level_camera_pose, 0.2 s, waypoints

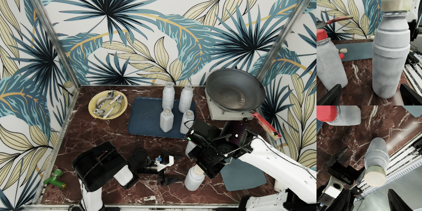R 153 645 230, -15 99 5, 67 14 -73, 58. L 93 784 266, 99 11 -1, -1 3 -100, 89. Camera 884, 1 79 61, 100 -1 0
R538661308485599505567514427058 L523696316599511499499503400089

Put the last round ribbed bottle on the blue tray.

R539662307487599507566513426058 L524698314599512496497499400090
